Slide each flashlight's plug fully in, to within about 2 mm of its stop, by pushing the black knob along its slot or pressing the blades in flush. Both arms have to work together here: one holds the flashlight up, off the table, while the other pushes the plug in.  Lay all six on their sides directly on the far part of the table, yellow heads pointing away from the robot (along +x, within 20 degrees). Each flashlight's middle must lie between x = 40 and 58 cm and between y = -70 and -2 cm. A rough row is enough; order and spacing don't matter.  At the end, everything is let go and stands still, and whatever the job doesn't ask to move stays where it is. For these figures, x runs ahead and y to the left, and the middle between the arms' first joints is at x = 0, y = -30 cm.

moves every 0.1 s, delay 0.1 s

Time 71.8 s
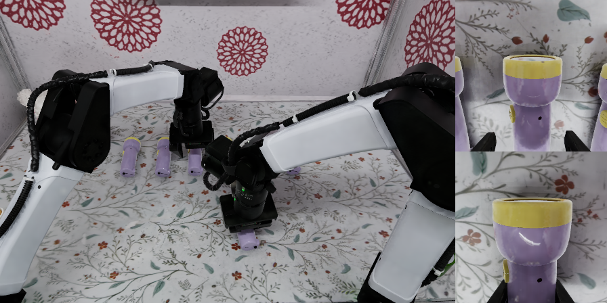C540 R509641354497598518598499520036 L480634408501598520600497507063

R500500500500500500465 L454434462516520511500
R500500500500500500466 L441441457524525512500
R500486503 L434457457530529511500
R499472506 L439466467535531508500
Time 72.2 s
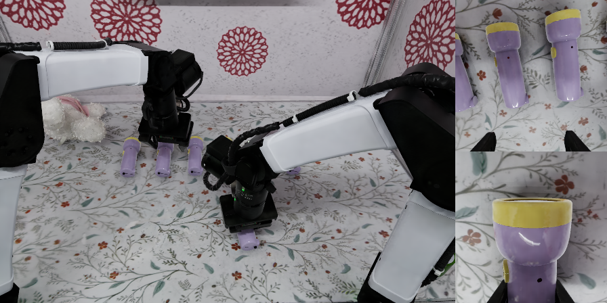C540 R509641354497598518598499520036 L464617391497595530599507488063

R496458514498510500490 L445470476538531503500
R493448521497520501490 L448470478540531500500
R493453525494529501490 L471473492532523499500
R498467520490534499490 L495478505522516499500
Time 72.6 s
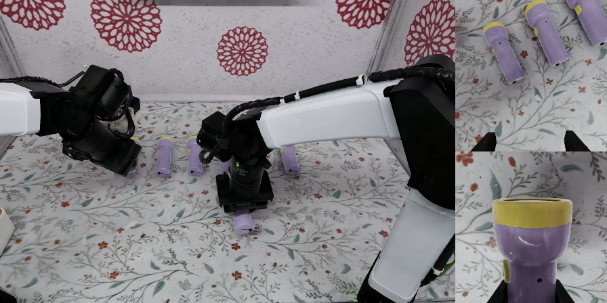C540 R506630360497598518599501511036 L441611375504583556592519466063

R503480516487537498490 L512485515513510499500
R503484514486539499490 L511497510506506500500
R500484517488540501490 L521499485513512496460
R498484520489540503490 L532499462522519492460
